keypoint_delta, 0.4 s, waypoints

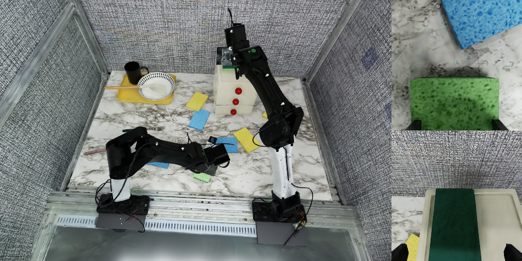R 153 598 750, 4 59 80, 100 -1 -4, 91. L 45 881 384, 14 92 37, 93 0 -36, 57. Camera 900, 0 84 54, 100 0 0

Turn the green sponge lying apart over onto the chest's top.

R521492479453460497454523507 L483439515505483512581499478
